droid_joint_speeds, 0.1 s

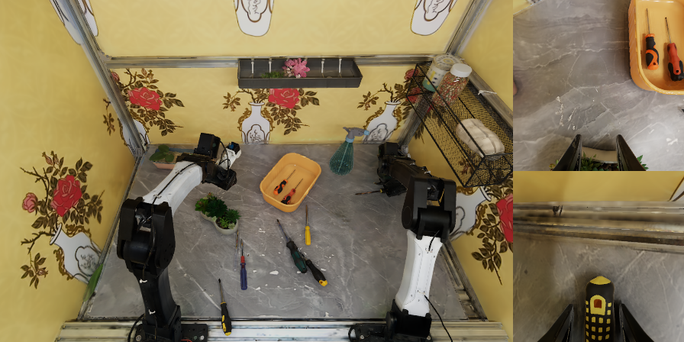R joints -8 133 100 -37 29 72, 498 -465 18, 22 -53 -82, -97 -13 -18, 43. L joints -13 110 89 -39 14 16, 457 159 132, 42 -35 -84, -57 -82 6, 34. Camera -124 54 882, 64 1 -77, 0 -100 -2

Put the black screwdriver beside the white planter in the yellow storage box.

[0.00, 0.00, 0.00, 0.00, 0.00, 0.00, 0.54, 0.00, 0.01, 0.03, -0.01, 0.00, 0.00, 0.64]
